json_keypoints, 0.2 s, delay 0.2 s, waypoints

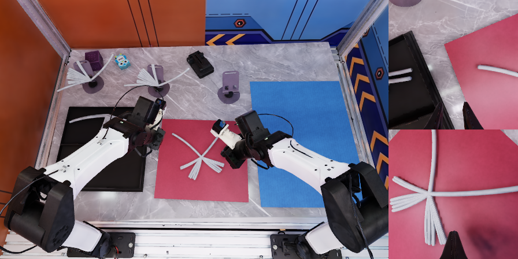R 283 -74 42, 14 50 -86, 76 -61 -23, 0. L 340 164 72, 37 -7 -93, -39 -92 -8, 26. Camera 18 4 863, 40 3 -92, 1 -100 -2
{"right": {"points": [266.0, -133.7, 145.2, 274.9, -68.0, 44.7, 290.1, -80.2, 40.1]}, "left": {"points": [295.1, 172.4, 183.4, 330.6, 142.6, 70.4, 348.5, 184.5, 74.2]}}

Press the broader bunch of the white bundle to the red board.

{"right": {"points": [268.7, -133.7, 146.8, 278.4, -64.6, 48.6, 293.7, -76.5, 43.8]}, "left": {"points": [269.5, 140.5, 193.6, 298.5, 98.8, 83.1, 301.7, 136.8, 76.4]}}
